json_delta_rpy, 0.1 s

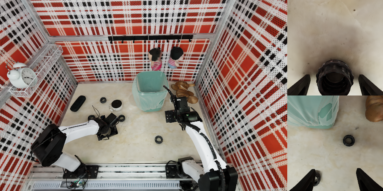R 283 -256 186, 55 9 -83, 17 -98 0, 72. L 233 177 17, 24 12 -96, 37 -93 -3, 79. Camera -129 -86 890, 63 1 -78, 0 -100 -2

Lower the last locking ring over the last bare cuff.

{"right": {"grip": 0.75}, "left": {"position": {"x": 0.6, "y": 0.1, "z": 4.0}, "grip": 0.84}}
